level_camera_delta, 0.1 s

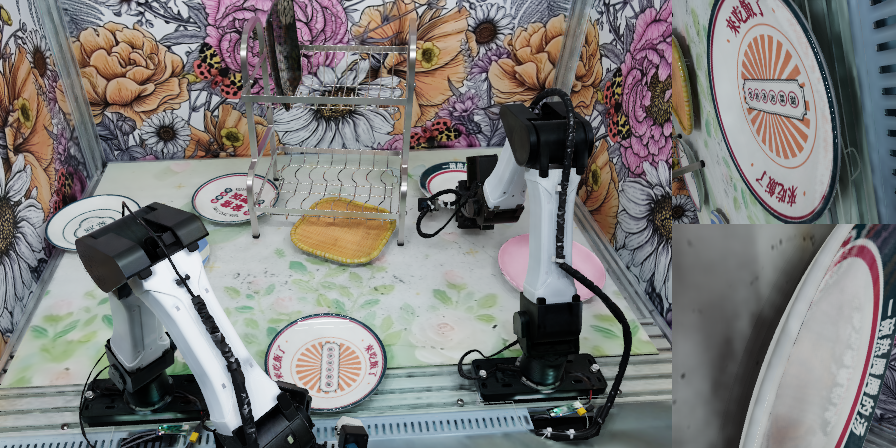R 282 740 1046, 0 55 84, 0 -84 55, 30. L -61 684 485, 24 57 79, -17 82 -55, 27. Camera 763, -1 61 80, 100 1 0

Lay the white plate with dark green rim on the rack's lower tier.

R504507500497500500470 L500500500500500500501
